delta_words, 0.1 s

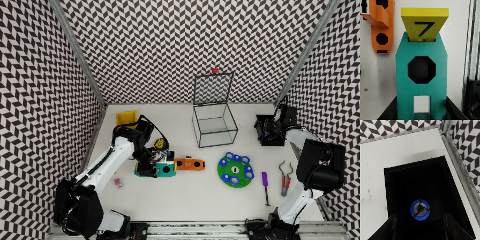R 481 777 594, 16 72 68, 97 0 -23, 59. L -112 731 328, 33 94 -8, 1 -8 -100, 56. Camera 886, -1 77 63, 100 1 0

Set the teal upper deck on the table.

R right 0 tipaway 0 open 1 L left 8 down 19 near 2 tipaway 4 cw 1 tipright 2 close 11
